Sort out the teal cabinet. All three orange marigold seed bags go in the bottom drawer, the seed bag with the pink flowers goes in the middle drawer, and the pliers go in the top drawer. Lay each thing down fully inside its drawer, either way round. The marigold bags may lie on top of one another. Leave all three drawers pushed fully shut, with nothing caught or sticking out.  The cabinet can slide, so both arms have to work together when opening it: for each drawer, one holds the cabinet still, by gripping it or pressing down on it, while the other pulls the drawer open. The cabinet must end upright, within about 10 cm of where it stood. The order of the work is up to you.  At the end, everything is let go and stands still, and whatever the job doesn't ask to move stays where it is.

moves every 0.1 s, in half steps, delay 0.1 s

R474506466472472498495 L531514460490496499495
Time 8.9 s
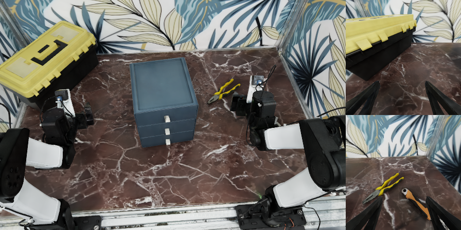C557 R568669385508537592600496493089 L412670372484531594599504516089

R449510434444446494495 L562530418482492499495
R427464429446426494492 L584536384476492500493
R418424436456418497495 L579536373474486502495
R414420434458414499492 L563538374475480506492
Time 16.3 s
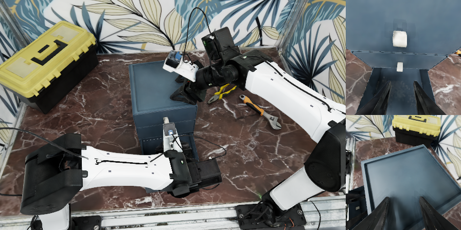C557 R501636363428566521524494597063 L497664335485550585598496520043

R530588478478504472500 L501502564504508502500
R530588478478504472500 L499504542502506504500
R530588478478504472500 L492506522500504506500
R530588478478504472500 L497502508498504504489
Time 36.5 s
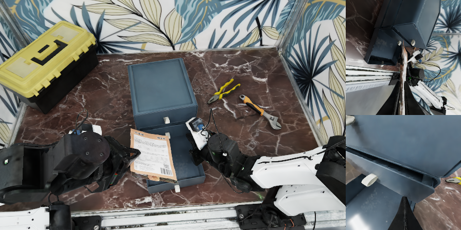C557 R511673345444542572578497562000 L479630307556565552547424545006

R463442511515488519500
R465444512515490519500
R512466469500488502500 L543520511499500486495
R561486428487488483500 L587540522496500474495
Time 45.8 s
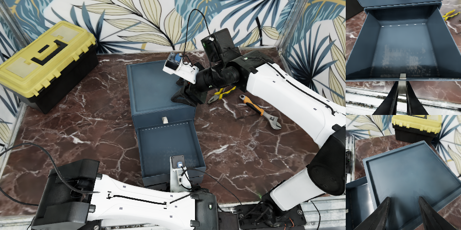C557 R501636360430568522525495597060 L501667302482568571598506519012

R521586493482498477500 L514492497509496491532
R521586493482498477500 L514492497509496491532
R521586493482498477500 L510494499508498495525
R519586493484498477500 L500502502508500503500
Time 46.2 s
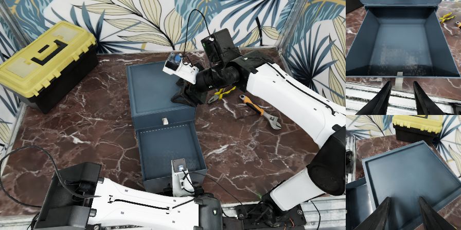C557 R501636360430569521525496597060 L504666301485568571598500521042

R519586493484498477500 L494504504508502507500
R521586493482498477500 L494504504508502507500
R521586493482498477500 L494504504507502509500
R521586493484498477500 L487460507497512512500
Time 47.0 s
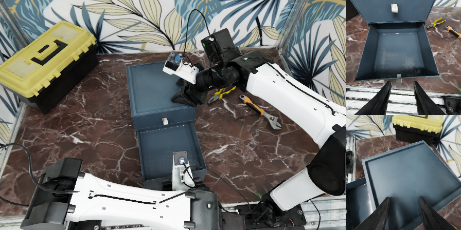C557 R501636360430569521525496597060 L504654303491569572599498514043

R521586493484498477500 L483468623492500501500
R519586493482498477500 L487490631494498504500
R521586493482498477500 L489490634494498500500
R521586493484498477500 L492492610494502498500
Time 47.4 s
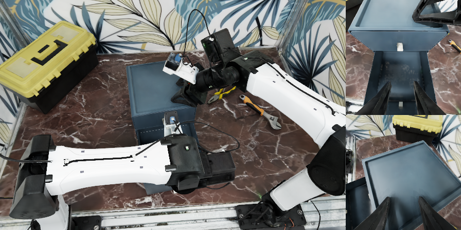C557 R501636360430569521525496597060 L499647324486570570598500520043

R521586493484498477500 L498494588494504494500
R521586493482498477500 L507498567497508492500
R521586493482498477500 L510500557497510492500
R521586493482498477500 L508502535496508494500
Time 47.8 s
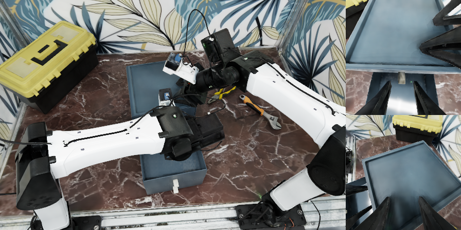C557 R501636360430569521525496597060 L495647339483570569597501523043

R519586493482498477500 L499504516494506498500
R519586493482498477500 L500504502494504498489
R519586493484498477500 L502502500494504498489
R521586493484498477500 L502502500494504496493
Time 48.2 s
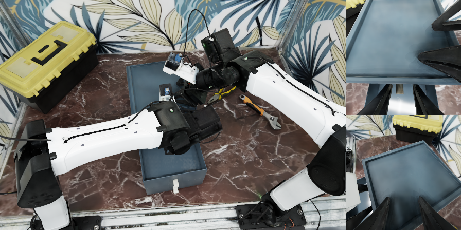C557 R501636360430569521525496597060 L495647342483570569598502522036

R521586493482498477500 L502502500494504496500
R521586493482498477500 L502502500494502496500
R521586493482498477500 L502502500494502496500
R519586493482498477500 L502500502496502496467
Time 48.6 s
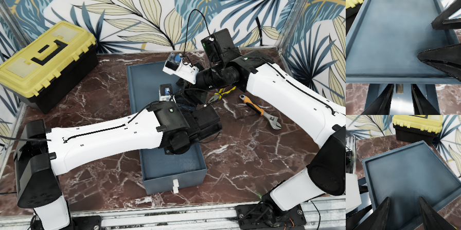C557 R501636360430569521525496597060 L495647341484571569598502521033

R519586493484498477500 L502500502498502496467
R519586493482498477500 L506500500500502496487
R521586493482498477500 L510500501500502494487
R521586493482498477500 L510498501500500494487
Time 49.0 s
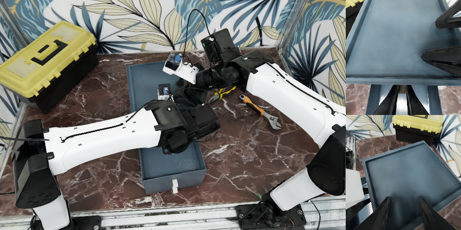C557 R501636360430568521525496597060 L494647341483572568598504521013

R521586493482498477500 L508500450498500500490
R521586491482498477500 L505500398498500506490
R521586491482498477500 L510498358498498506490
R519586491482498477500 L513496341500500506490
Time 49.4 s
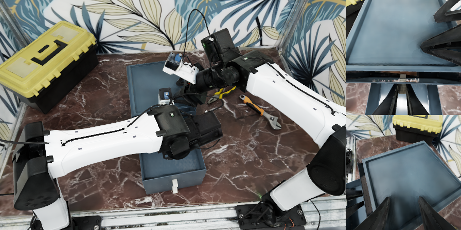C557 R501636360430568521525496597060 L495647335483572568598503521013

R521586493482498477500 L515494343
R521586493484498477500 L519492351502498506490
R521586493484498477500 L531494374502500500490
R521586493484498477500 L540496395503504492490
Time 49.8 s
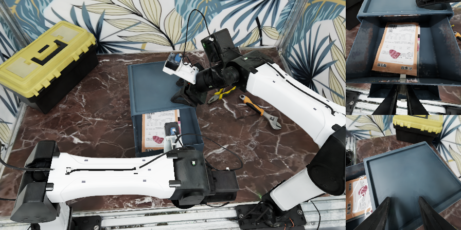C557 R501636360430568521525496597060 L499648310484572567598504519013

R521586493484498477500 L537496436505506492490
R521586493484498477500 L532496466505506492490
R521586493484498477500 L529496486504506494490
R521586493484498477500 L529496490504506494490
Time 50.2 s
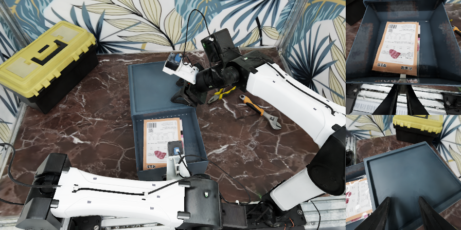C557 R501636360430568521525496597060 L500648301484573567598504518013

R521586493484498477500 L529496490505506492490
R521586493484498477500 L531496490505506492490
R521586493484498477500 L531496490505506492490
R521586493484498477500 L527496492504506494490
R521586493482498477500 L524496496504506494490
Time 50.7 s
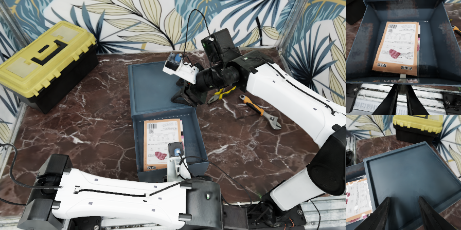C557 R501636360430568521525496597060 L501648300484573567598504519013

R521586493482498477500 L524496498504506494490
R521586493484498477500 L522496500504506494490
R521586493484498477500 L522496500504506494490
R521586493484498477500 L520496499504506494490
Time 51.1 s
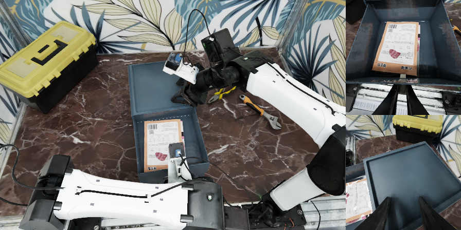C557 R501636360430568521525496597060 L501648299484573567598504519013

R521586493482498477500 L520496499504506494490
R519586493484498477500 L520496501504506494490
R519586493484498477500 L520496501504506494490
R521586493484498477500 L520496501504506494523
R521586493484498477500 L520496501504506494523
R519586493482498477500 L516496501504506494519
R519586493482498477500 L495500510506500504500
R519586493482498477500 L487502513506496506500
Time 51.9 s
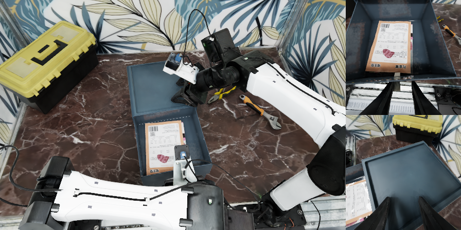C557 R502636360430568521525495597060 L506647298491574567599498514035

R519586491482498477500 L485502513506496506500
R519586491482498477500 L485502511506496506500
R519586493482498477500 L484460505512526505500
R519586493482498477500 L484418499518556503500
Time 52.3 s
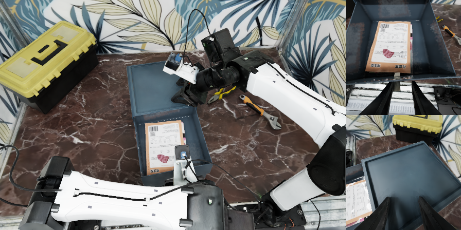C557 R502636360430568521525495597060 L506647298492573568599499514035

R519586493482498477500 L468396506508558501500
R519586491482498477500 L453386511498548498500
R519586491482498477500 L445432546474518494500
R519586493482498477500 L445486572454498497500
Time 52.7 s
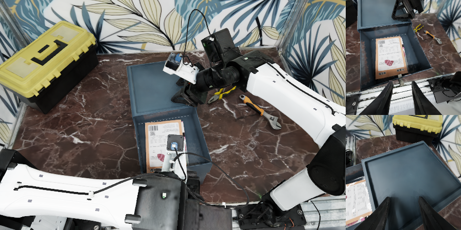C557 R502636360430568521525495597060 L502631300513569571599492490035

R519586493482498477500 L442524588440486498495
R519586493482498477500 L442536578434486495495
R519586491482498477500 L457558545444490496500
R519586493482498477500 L470574522454492497500
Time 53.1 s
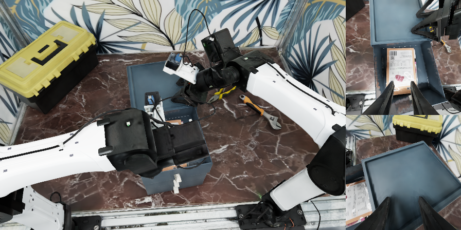C557 R502636360430568521525495597060 L492631319505581558599488508031

R519586493482498477500 L488594499464496499500
R519586493482498477500 L500602496470494498500
R519586493482498477500 L507586490478494496500
R519586493482498477500 L511570483482498495500
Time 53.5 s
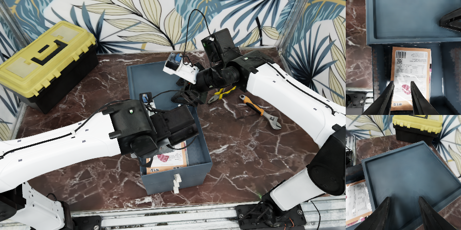C557 R502636360430568521525495597060 L488644323499588548599493515031

R519586493482498477500 L539542483487500487500
R519586493482498477500 L561524488489500479500
R519586491482498477500 L579512494490500475500
R519586491482498477500 L591506494490502471500
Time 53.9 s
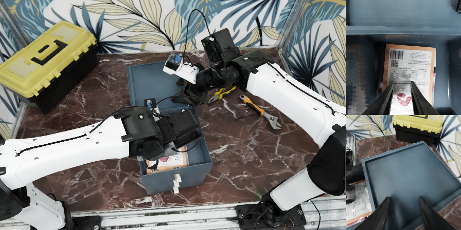C557 R502636360430568521525495597060 L492650325501588547598490516031

R519586493482498477500 L597502493490502469500
R519586493482498477500 L595504491490502471500
R519586493482498477500 L571504487490502477500
R519586491482498477500 L543506483487502485500
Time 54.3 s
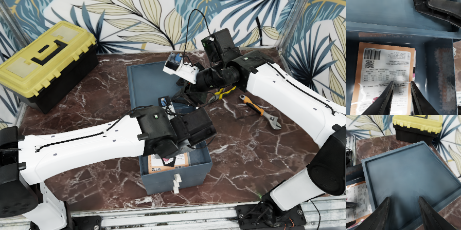C557 R502636360430568521525495597060 L504649327511586549596478516031

R519586491482498477500 L504484476486502495494
R519586493482498477500 L478462472484504503494
R519586493482498477500 L440470466483504515484
R519586493482498477500 L403490457480502527487
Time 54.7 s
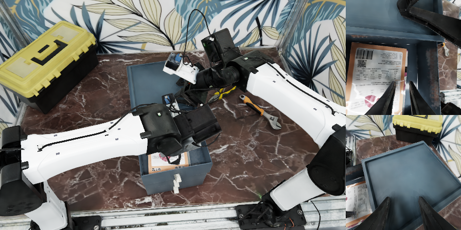C557 R502636360430568521525495597060 L506646327513586550596476516023

R519586491482498477500 L373508449480502535480
R519586493482498477500 L359514446479502539487
R519586493482498477500 L393510458484502529500
R519586491482498477500 L430504473487502519500
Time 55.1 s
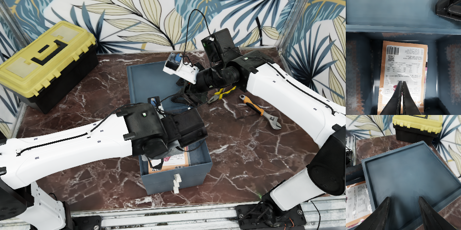C557 R502636360430568521525495597060 L492646322502589545598490517000

R519586493482498477500 L463502481489502511500
R519586491482498477500 L473504484489502507500
R519586491482498477500 L477504484490502505500
R519586493482498477500 L479504484490500505500
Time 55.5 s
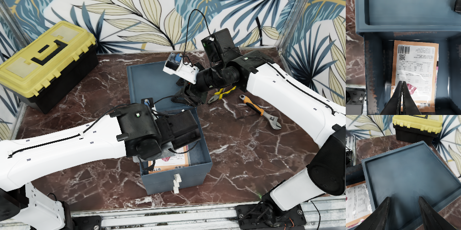C557 R502636360430568521525495597060 L488646321498590544599495516000

R519586493482498477500 L483502485492500503500
R519586493482498477500 L489500487492500499500
R519586493482498477500 L495502490494500498500
R519586493482498477500 L498502494
